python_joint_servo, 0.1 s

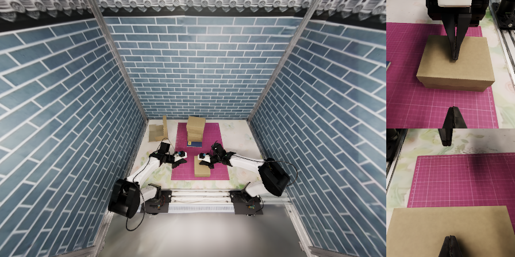R joints 40 86 41 -7 -39 -37, 200 -5 89, -2 79 -61, 100 0 -3, 1. L joints -15 67 36 -31 54 57, 198 114 129, 6 -85 -52, -100 -7 0, 2. Camera -123 62 884, 64 -1 -76, 0 -100 1
right.servo_j([0.690, 1.494, 0.720, -0.130, -0.676, -0.639])
right.gripper.move(0.001)
left.servo_j([-0.265, 1.174, 0.625, -0.536, 0.941, 0.998])
left.gripper.move(0.002)

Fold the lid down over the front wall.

right.servo_j([0.682, 1.440, 0.771, -0.290, -0.693, -0.671])
right.gripper.move(0.000)
left.servo_j([-0.190, 1.348, 0.682, -0.675, 0.975, 1.351])
left.gripper.move(0.001)
